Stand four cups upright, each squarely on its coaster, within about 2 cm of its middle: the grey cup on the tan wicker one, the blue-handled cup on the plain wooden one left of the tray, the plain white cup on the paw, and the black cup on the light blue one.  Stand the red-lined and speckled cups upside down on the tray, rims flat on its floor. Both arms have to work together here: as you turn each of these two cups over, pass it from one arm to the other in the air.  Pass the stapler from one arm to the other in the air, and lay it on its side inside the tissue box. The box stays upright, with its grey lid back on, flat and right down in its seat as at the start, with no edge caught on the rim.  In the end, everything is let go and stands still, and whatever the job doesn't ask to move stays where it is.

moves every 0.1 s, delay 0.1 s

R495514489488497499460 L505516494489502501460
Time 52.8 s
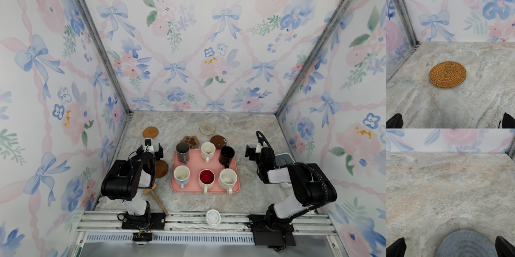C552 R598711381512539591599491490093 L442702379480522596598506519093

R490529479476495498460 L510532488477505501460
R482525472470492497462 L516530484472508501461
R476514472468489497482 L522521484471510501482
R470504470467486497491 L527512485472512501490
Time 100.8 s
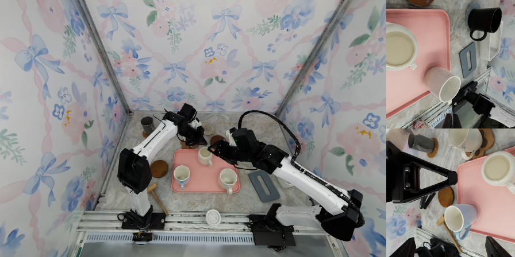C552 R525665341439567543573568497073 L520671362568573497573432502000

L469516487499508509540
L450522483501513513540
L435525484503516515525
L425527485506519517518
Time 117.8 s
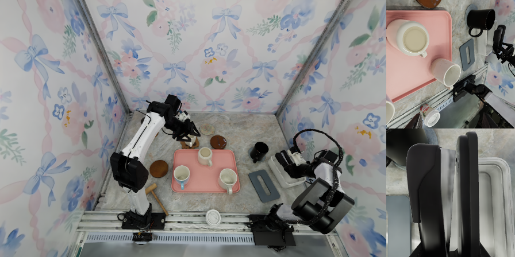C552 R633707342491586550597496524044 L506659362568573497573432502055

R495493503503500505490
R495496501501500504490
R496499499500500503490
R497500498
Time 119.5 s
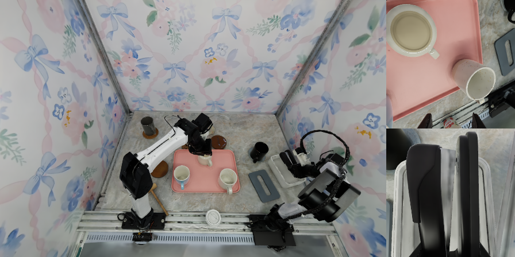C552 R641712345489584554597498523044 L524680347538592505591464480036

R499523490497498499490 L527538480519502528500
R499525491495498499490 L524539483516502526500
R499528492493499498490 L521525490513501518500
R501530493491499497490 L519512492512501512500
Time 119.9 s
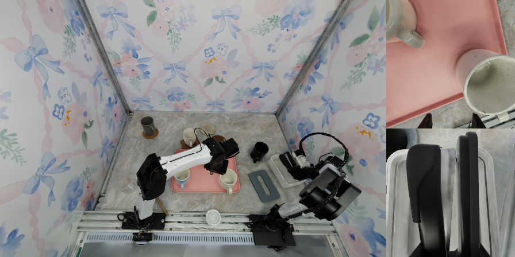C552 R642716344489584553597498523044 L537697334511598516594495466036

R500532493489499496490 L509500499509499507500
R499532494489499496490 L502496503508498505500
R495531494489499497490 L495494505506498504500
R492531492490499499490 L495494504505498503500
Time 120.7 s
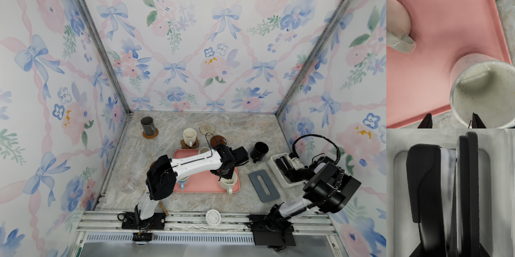C552 R642726343490589544597499525044 L540698334507597523594501467036

R497511494495500499490 L499498500
R496511493495500500490
R495510493496500500490
R496508494497500500490
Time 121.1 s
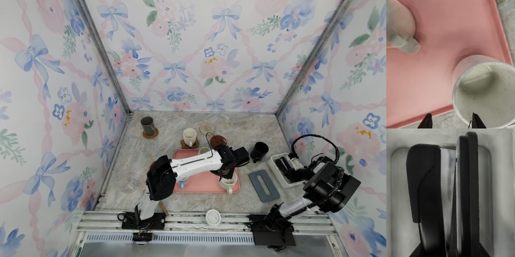C552 R642728342491590542597498525044 L540697334505597525594504467036

R497505496
R497504496
R497504495
R497504495
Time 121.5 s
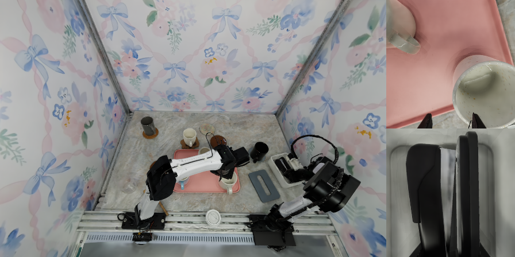C552 R642728343491590542597498525043 L540697334505597525594504467036

R497504495
R497504495 L506509502500500498500
R497504495 L511517504501500496500
R497504495 L510525504501500497500
R497504495 L507531504
R497504495 L504528504499500499500
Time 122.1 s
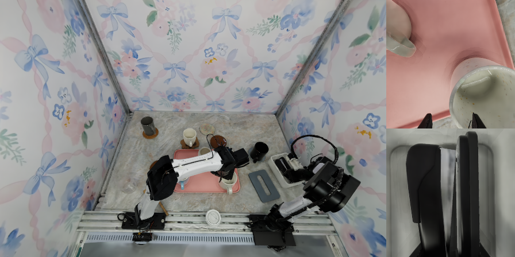C552 R642728343491590542597498525043 L541701334506597525594503467036

R497504495 L503523505
R497504495497500501514 L503518504499500499500
R497504495497500501514 L501516502
R497504494497500501513 L499513502499501501500
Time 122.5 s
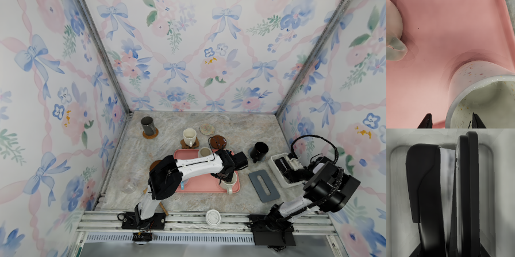C552 R641728343491590542597498525055 L542708334506597525594503467036

R498503494497501502500 L498510501
R498492494497501502500 L499507501499500501484
R497482494497500502500 L499505502499500500484
R497471495 L499505502499500500485
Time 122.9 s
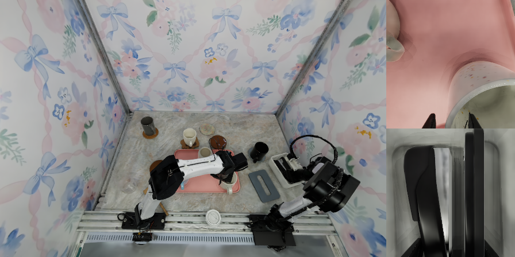C552 R641728342491591540597499525056 L542709334505597525594504466025

R497461498 L499505502499500500493
R497448499501500501500 L499505501499500500494
R496440499500500502500 L499505501
R479433501499501509500 L498504500499500500486
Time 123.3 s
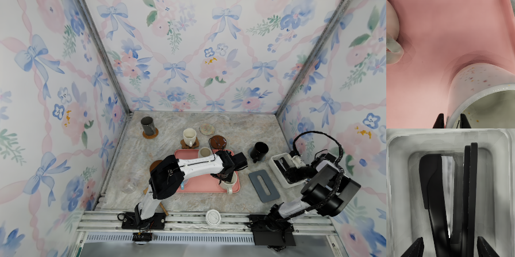C552 R641716341490592539597500525056 L542710335506597525594503466013

R461431503497501517500 L497503499499500501487
R431441503494503531537 L497503498499500501493
R408449504491505543537 L497503499500500501493
R402457507491506547519 L494504497499500503493
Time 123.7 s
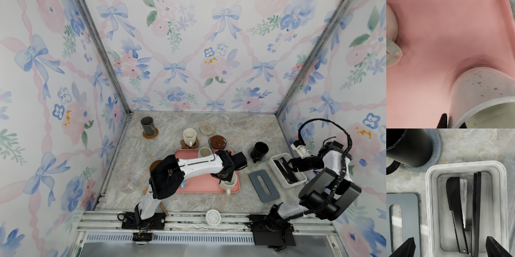C552 R632700344478591536596513525083 L542710335506597524594502466008

R406456512493507546500 L490505495498500505493
R414455520495507544500 L491490494497500504493
R418455525497507543500 L494476494497500502493
R420453530499506543500 L501452501496500489493
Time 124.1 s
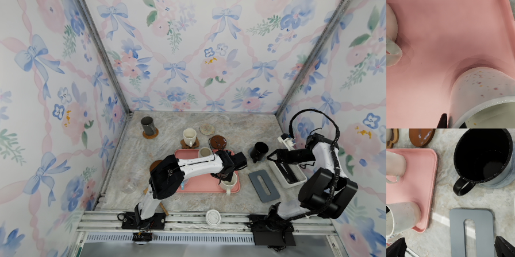C552 R603691348445578530584551520092 L541710335505597524594503466008

R421452533501505543500 L512428512497499474493
R424452532503503541500 L516414526499498456493
R427452529503502539500 L518401535502497443493
R438450523504502534500 L511408536503497438493
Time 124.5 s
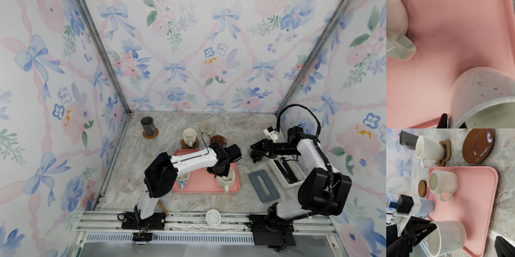C552 R575683357419552529557581514092 L537699340521597515595483473008

R447448518506501531500 L508420534503499439493
R457449514507501527500 L508430531503501441493
R462452511506500524500 L508429530505502441493
R466453509506499522500 L508419531508503439493
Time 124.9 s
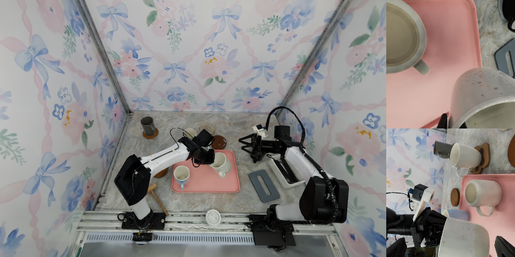C552 R560677360411533531538592511092 L528694349553584514585449486008

R469453507507499520500 L506408532512503437493
R471455503506499520500 L503403531515503438493
R471456501506499519500 L499402527517504440493
R473461501504499518500 L497407521517504446493
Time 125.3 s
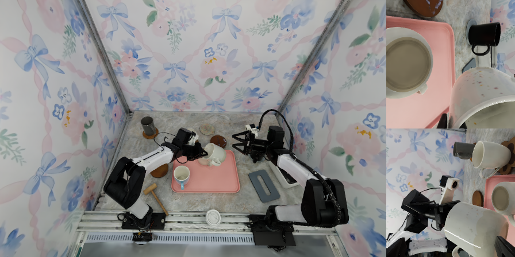C552 R548671361406516530518598506092 L519690361583552520552415502008

R475467503502500516500 L495411516517504451493
R479482504497501513500 L496421512515505458493
R482492503493500510500 L495434509512505464493
R490492502497501506500 L496452506507504473493
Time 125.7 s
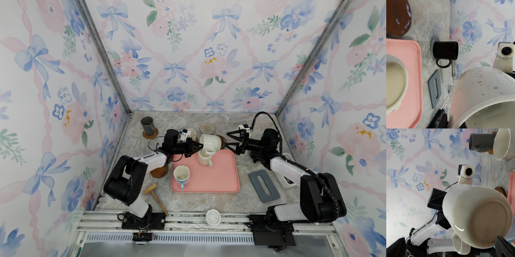C552 R540668361404506527506600497092 L515683367594522526521403509008

R496489503501501504500 L498464504503503479493
R500486502505502503500 L501461500507504485493
R500487502507501502500 L503457499512504488493
R500488501507501502500 L504453498516504490493
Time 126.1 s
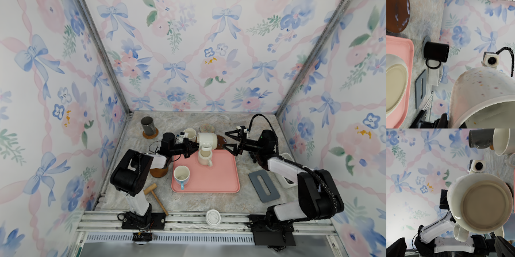C552 R539668361404505527504600492092 L513686369595517526511403521008

R500489501507501501500 L504453499518504491493
R500491501506500501500 L504456498518504492493
R499493500504500500500 L504457498517504492493
R499494500503500500500 L503459499517504493493
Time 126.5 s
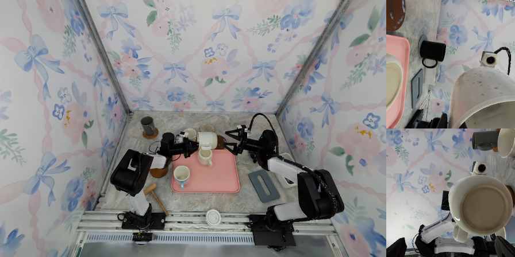C552 R539667362404503528502600496092 L513684369596513525509402519008

R500496500 L502463500515503494493
R500496500 L502467501514501495493
R500496500 L501472502512500496493
R500496500 L500481502508499497493
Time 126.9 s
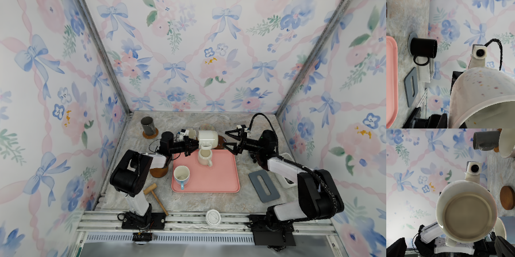C552 R539667362404503528503600497092 L514676368597506523504401509008

R500496500 L500492502504499499493
R500496500 L500501502
R500497500 L500504502
L500504502
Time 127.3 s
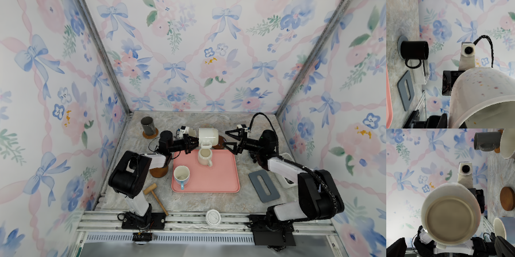C552 R539666362404503528503600498092 L514673368597504523503400505008

L500504502
L500504502
L500504502
L500504502
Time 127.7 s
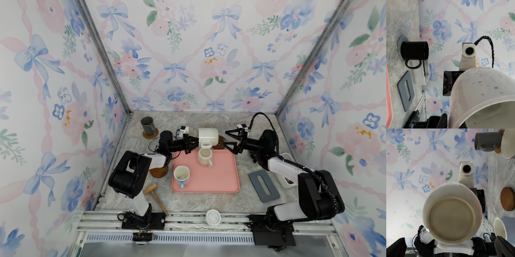C552 R539666362404503528503600498092 L514673368597504523503400505008

L500504501
L500503501
L500502500
hold
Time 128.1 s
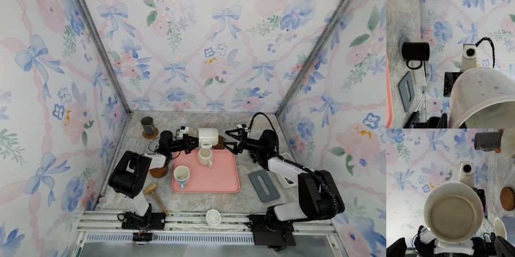C552 R539666362404503528503600498092 L514674369597504524503400506008

hold
hold
hold
R493505502498498498500
R485511504496496495500
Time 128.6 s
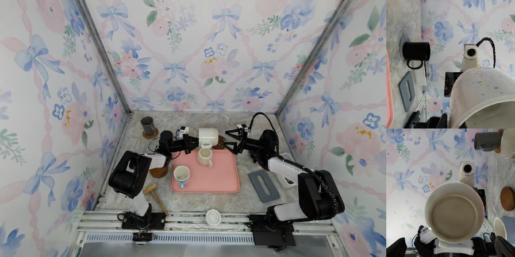C552 R538666362404503528503600498092 L514674369597505524503400506008

R481509506498496495500
R481511508499498495500
R483513508499500497500
R483511509
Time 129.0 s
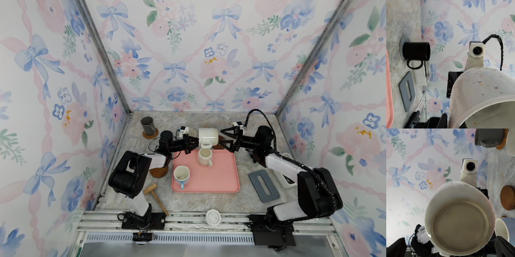C552 R533664362403506524506600500092 L514674369597505524503400506008

R483510509
R483509509
R483508508
R480507506499499499500
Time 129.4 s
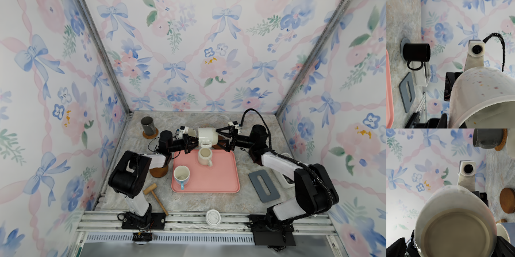C552 R528666365404507525507600499092 L513674369597505526503400506008

R484508503 L503500497
R486508498499497500500 L505500495500503500493
R488508495499496500500 L508500492500505500493
R489508494498495500500 L508500491500505500493
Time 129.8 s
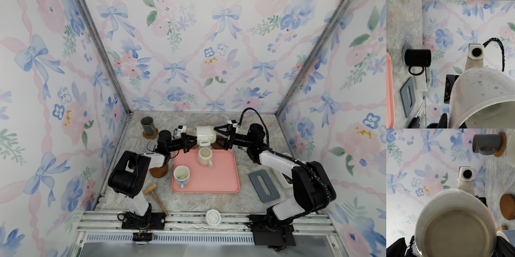C552 R526666367404508528508600499092 L511674372596505529503400506008

R489508494498495500500 L508500491500505499493
R488507494499495500500 L508500491500505499493
R488507493499495500460 L508500491500505499493
R488507494499495500460 L508500491500505499493
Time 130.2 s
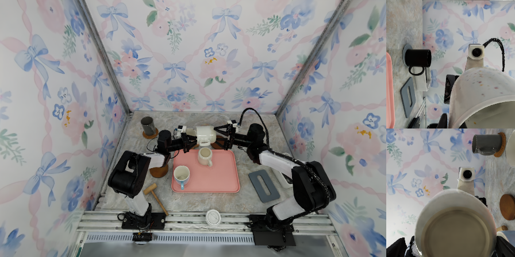C552 R526666368404508528508600499086 L511674372595505529503400506008

R488504493500495500460 L508502490499505500493
R488504493500495500460 L508502490499505500493
R488504493500495500460 L508502490499505500493
R488505493500495500490 L508502490499505500493
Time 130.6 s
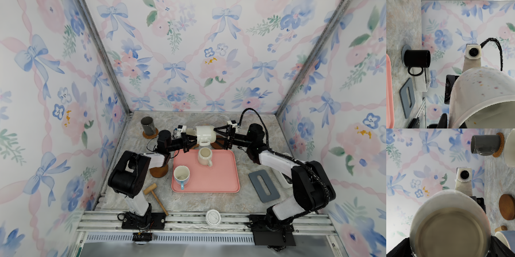C552 R526667368405508529508600498081 L511674372595504529503400506008

R488504493500495500490 L508502490499505500493
R488505493500495500490 L508502490499505500493
R488504493500495500490 L508502490499505500493
R488505493500495500490 L508502490499505500493
R488505493500495500490 L508502490499505500493
R488505493500495500490 L508502490499505500493
R488503493500495500514 L508502490499505500493
R488502493500495500513 L508502490499505500493
R488502493500495500512 L508502490499505500493
R489505492499494500500 L509500489500506500493
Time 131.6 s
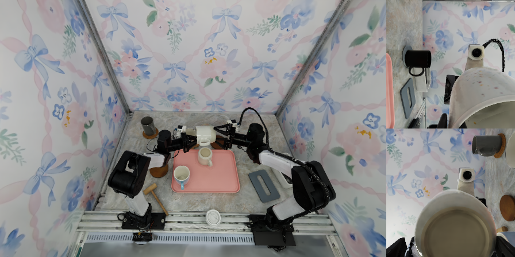C552 R526666368405508529508600499092 L511674372595505530503400506008

R489505491498494500500 L509500489500506500493
R489505491498494500500 L509500489500506500493
R489505491498494500500 L509500489500506499493
R489505491499494500500 L509500489500506499493
R489505491499494500500 L509500489500506499493
R489505491499494500500 L509500489500506499493
R489505491499494500500 L509500489500506499493
R489505491499494500500 L509500489500506499493
R489505491499494500500 L509500489500506499493
R489505491499494500500 L509500489500506499493
R494505490499494500500 L509500489500506499493
R499505489499494500500 L509500489500506499493
R501505489499494500500 L509500489500506499493
R503505488498494500500 L509500489500506499493
R505505488498495500500 L508500490501506500493
R507506488499496500500 L506500491501505500493
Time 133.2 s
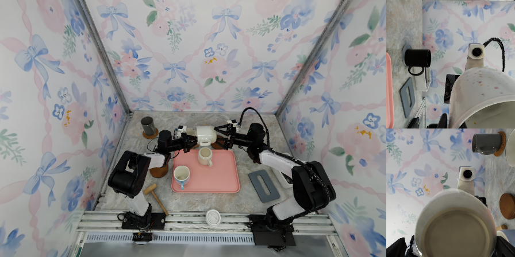C552 R527666367404508527508600499092 L512674371596505529503400506008

R507506489499496500500 L505501492500505500493
R507506491499497500500 L503501495500503500493
R507506493 L501501497
R505507494
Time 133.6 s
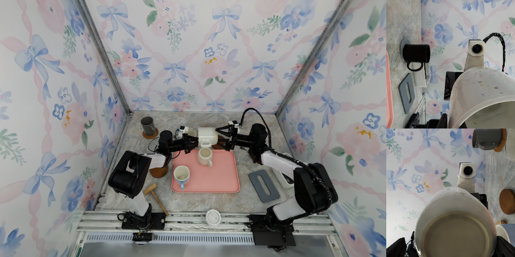C552 R528666365403508525508600499092 L513674369597505525503400506008

R504507495
R503507497 L498501502
R503507497 L498501502
R503507497 L498501503
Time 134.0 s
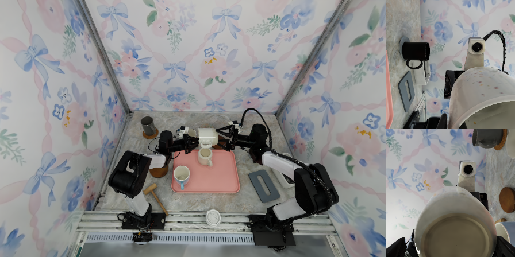C552 R529665364403508524508600499092 L513674369597504524503400506008

R503507497 L498501502
R502506498 L498501503
R502502499 L496501506500497500493
L495501507500496500493
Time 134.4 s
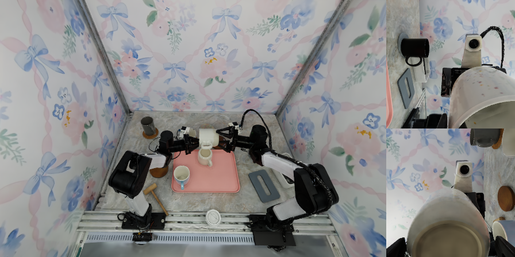C552 R529667364403508524508600498092 L514674367598504521503400506008

L496502507500497500493
L498502505
L498502504
L498501503
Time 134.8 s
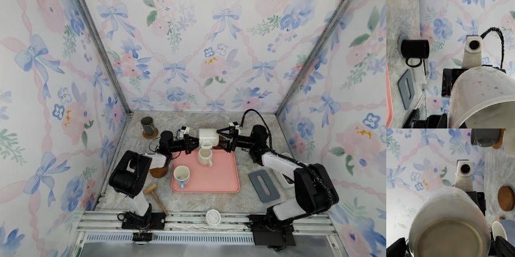C552 R529667364403508523508600498092 L514674368597504522503400505008

L498500502
L498500502
hold
hold
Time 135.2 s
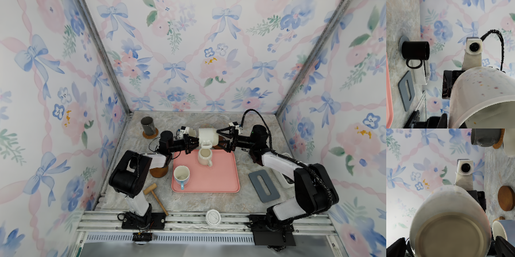C552 R529667364403508523508600498092 L514674368597504524503400506008

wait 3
R497501501
R493501501
R490501502
R488501504
R489501504
R488501506
